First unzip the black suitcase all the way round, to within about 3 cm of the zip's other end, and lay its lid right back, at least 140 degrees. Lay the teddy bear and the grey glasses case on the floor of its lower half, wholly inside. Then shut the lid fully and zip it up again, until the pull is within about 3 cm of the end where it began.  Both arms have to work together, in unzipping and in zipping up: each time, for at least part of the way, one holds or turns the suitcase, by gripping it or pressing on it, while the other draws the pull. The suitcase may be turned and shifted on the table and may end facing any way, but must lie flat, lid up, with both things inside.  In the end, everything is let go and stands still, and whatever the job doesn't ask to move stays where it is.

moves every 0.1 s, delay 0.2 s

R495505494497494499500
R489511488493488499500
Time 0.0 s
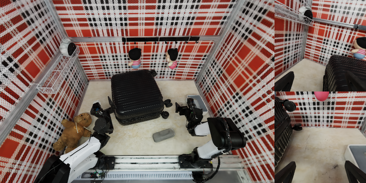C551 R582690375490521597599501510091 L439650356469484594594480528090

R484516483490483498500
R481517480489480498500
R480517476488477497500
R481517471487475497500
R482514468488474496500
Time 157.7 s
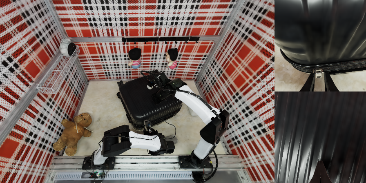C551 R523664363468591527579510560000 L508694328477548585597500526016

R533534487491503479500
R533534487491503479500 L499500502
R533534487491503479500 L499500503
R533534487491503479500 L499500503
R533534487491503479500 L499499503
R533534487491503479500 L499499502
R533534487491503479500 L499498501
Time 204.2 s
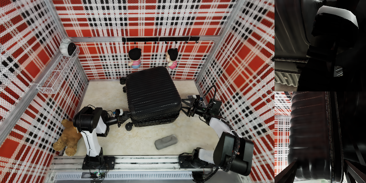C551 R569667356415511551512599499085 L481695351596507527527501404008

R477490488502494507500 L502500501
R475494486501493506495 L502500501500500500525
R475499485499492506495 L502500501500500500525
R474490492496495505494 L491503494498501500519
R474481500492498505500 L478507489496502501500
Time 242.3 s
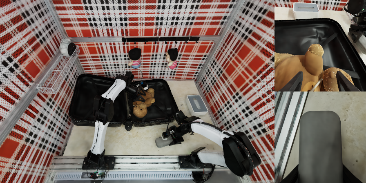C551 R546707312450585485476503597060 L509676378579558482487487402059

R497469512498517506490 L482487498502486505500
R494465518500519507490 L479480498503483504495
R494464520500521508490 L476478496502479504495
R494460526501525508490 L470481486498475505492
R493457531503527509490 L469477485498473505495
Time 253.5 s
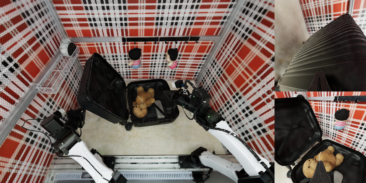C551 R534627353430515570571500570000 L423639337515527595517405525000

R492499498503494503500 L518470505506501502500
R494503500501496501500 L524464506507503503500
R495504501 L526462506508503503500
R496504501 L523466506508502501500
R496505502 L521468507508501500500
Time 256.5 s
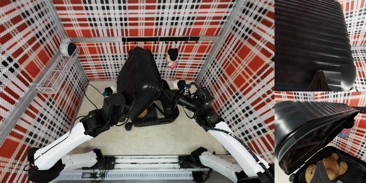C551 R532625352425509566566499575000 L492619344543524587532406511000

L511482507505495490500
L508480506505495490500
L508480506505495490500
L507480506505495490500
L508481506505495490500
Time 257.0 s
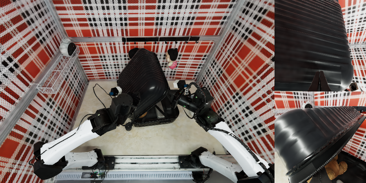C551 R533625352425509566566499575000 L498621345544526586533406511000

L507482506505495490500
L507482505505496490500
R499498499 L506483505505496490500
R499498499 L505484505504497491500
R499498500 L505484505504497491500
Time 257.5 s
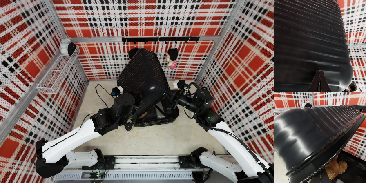C551 R533625352426509566566499575000 L499621345543525587532406511000

R500498500 L504484504504497491500
R500498500 L504484504504497491500
R499498500 L504485504504497492500
R499498499 L503487503503498493500
R499498500 L501489502502498495500
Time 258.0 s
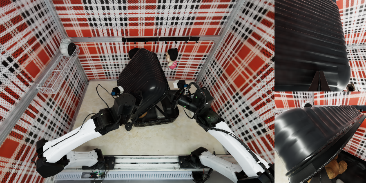C551 R533626352426509566566499575000 L500619346542522588529405510000

R500498500 L499492501502499496500
R500498500 L498495500
R500498500 L497498500
R500498500 L497501500
R499498500 L497502499
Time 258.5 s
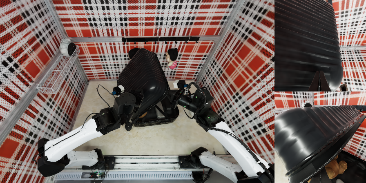C551 R533626352426510566566499575000 L501616346543517589523403508000

R499498500 L498502499
R499498500 L498502499
R500498500 L498502499
R500498500 L498502499
R500498500 L499503500
R500498500 L500505500
R500498500 L501505500
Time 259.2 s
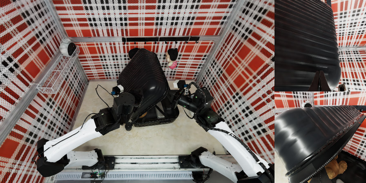C551 R533626352426510566566499575000 L500615346542517589523403507000

R500498500 L500504500
R499498500 L500502500
R499498499
hold
R503501499501499501500 L495501487499498503500
R507504499501498501500 L489499473499497504500
R508507497501496501500 L484497461500495504500
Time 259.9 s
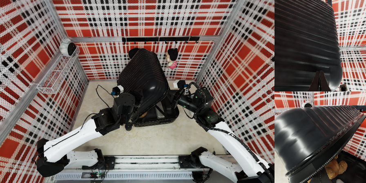C551 R533625352425509566566499575000 L500617346542518589524403508000

R513514497501497500500 L482497459502501504514
R516520496 L483501462503507506506
R515521496 L485510477503511508500
R512520496 L489516488504512511500
R510518496500497499500 L494520494505514512505
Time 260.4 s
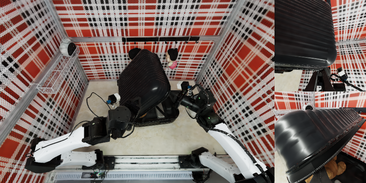C551 R538628353424506565565498576000 L495616329548518586529404504002

R510518496500497499500 L498521496505516512505
R511519497500497498500 L498518496506517510505
R511520497500498498500 L499513496506517508500
R511521496 L499511496507517507500
R512521496 L500510496507517507500
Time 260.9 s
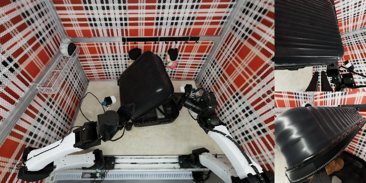C551 R543633353423505564564498577000 L489626329557522579543410495005

R515528497500498498500 L497515497509519508500
R519535498501498497500 L494518498511522509500
R514529497501498497500 L498512496510520507500
R513531497500498497500 L501508494512522507506
R514531499501498496500 L503506492514525507506
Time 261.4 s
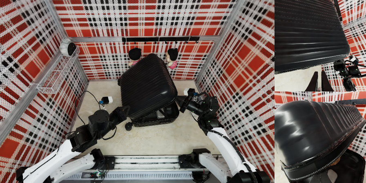C551 R552644354425506566566497575000 L481636332562525574552416484005

R510528498500497497500 L503506495512520506500
R512535500499498497500 L501509494513521506500
R512536500501498497500 L501507492516524506500
R509529499501498497500 L499504495514519504500
R509532499501498497500 L497506494517521506505
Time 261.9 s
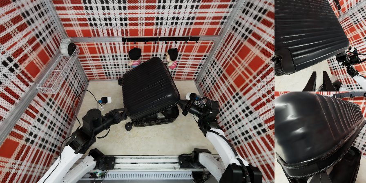C551 R557654354425507566565494576000 L477643333572525564555424467011

R510531500503499497500 L497508492520525507505
R509536500503499498500 L487517497521523509506
R508538500 L486522497521524510500
R504526499503499499500 L493516494519523508500
R502519499505498499500 L492518494518522507500
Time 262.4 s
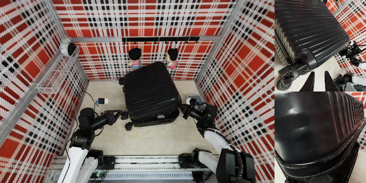C551 R563669356426510567567495574000 L469652336578524557557436449018

R501518498506498498500 L489521494517520507500
R501518498504498499500 L488520496515517506500
R500522497503499499500 L487525497514516506505
R499524496502498499500 L486526496515516507505
R498518496502498499500 L490517496513513504500
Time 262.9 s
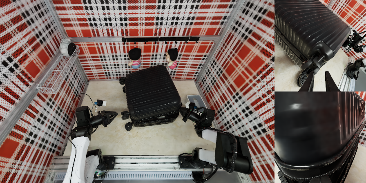C551 R565678356427508567567493574000 L461663338583527548555449433021

R498518493500497500500 L491512497515514504500
R499518490500496500500 L490509499517515505500
R502521485497495501500 L487512505520516505500
R504520480495495502500 L487517507520517505500
R506513478495495502500 L493519507521518503500
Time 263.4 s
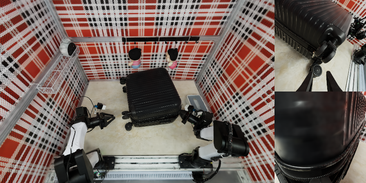C551 R566687355427510567567496574000 L454676341587532538549460422023

R506511477495495502500 L496518510522518502500
R510507480496497501500 L503517513522517501500
R512502482498499501500 L510515515521517499500
R508502484493499502500 L518510515519516498500
R503508486487500503500 L521506515516515496500
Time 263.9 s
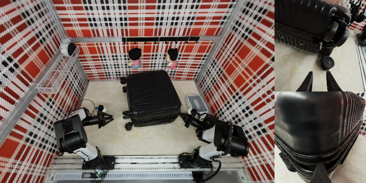C551 R572688350427510567567495574000 L453688345592531524531480407023

R500513489482500505500 L520501514514511495500
R501513491482501505500 L516498514511507494500
R502514492483502505500 L514496513508504493500
R501510493487502504500 L512495512505502493500
R501509494489502503500 L511495512503502493500
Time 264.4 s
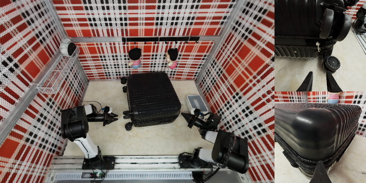C551 R575685349427514567568498574000 L460692348595529511513496401023

R501507495490502503500 L510495511501501493500
R502505496491502502500 L509495511500501493500
R503504497491502501500 L509495510500501493500
R502506497491502501500 L508494509499500493500
R501508496491502502500 L506493507498499493500
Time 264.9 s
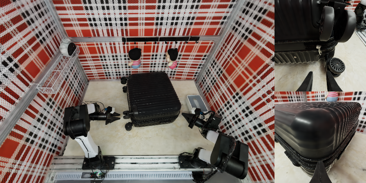C551 R575684348428516567568500573000 L464694350596528508507503400023

R500511495491502503500 L504493506497498492500
R500510496492502503500 L503493505496498492500
R500509496493502502500 L503493504495498493500
R500510496493502502500 L503493503495498493500
R500509496493502502500 L502493503496499494500
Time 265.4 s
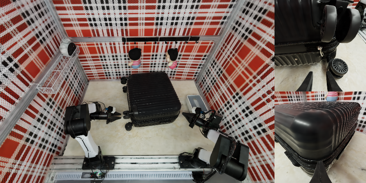C551 R576684348428516567568501573000 L464694351596527508507504400023

R500508496494501502500 L502494502497499495500
R499506497495501502500 L501496500498500497500
R499503498497500501500 L501498498
L500500498
hold
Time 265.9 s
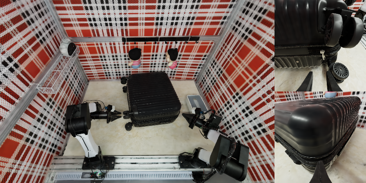C551 R576686348429519567569507572000 L465692352597522508508500400023

hold
hold
R500498501
hold
hold
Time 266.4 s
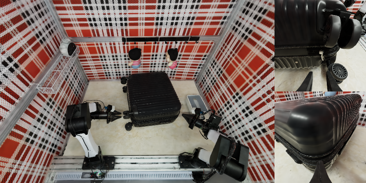C551 R576687347428520567569508572000 L465692352597521508508500400023

hold
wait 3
R506491503498503498500 L509503504
R512483506496506496500 L518505508501502501500
R517473512492510494500 L524505502500503500500
R519473514488513493500 L524502496500502500500
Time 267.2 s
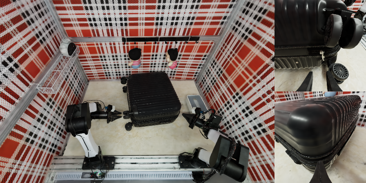C551 R577683349430521568570505571000 L467693352597522506507500400023

R514486510486512496500 L516498495
R509493509485513498500 L508494499
R504497509484513499500 L502493505503499500500
R502490513485513498500 L500495504503499500500
R505482516488514496500 L500495503
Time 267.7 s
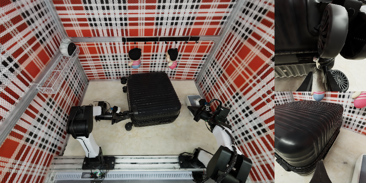C551 R582672354442532575579502561000 L474695350597522503504498400023

R500479519488516495500 L500495503
R494479520488518495500 L500495502
R492482519488517495500 L500495502
R489485520489519495500 L500496501
R486489521488519495500 L500497500
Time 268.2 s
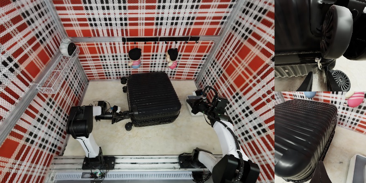C551 R578660362453543577586500552000 L474694351597522504504499400023

R486496520488518496500
R485502521488518496500
R483506521489518496500
R477506521490516496500
R476509521492514497500
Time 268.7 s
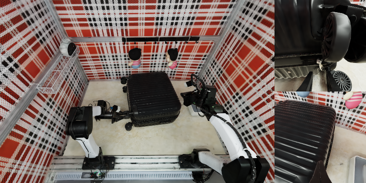C551 R566654369466554577591499541000 L474693351597522504504500400023

R475511521493512498500
R481512518495510498500
R486516514497507499500
R490518511499504500500
R494519508
